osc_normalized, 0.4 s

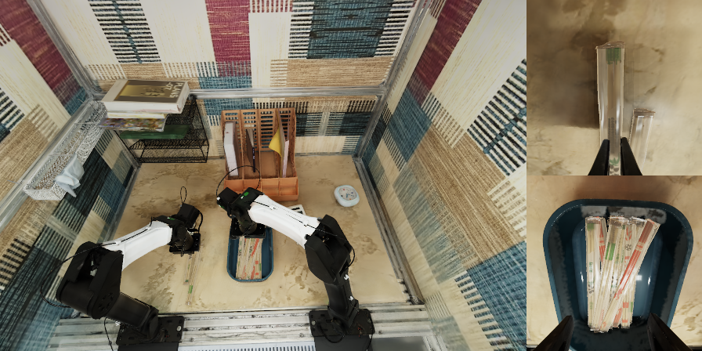R 264 -11 121, 10 2 -100, 0 -100 -2, 69. L 258 216 31, 14 2 -99, 1 -100 -2, 9. Camera -112 -59 915, 63 -1 -77, -3 -100 -1

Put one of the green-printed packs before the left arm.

[0.002, 0.001, -0.001, 0.004, -0.005, 0.000, -0.52, -0.002, 0.043, -0.065, -0.008, -0.005, 0.005, 1.00]
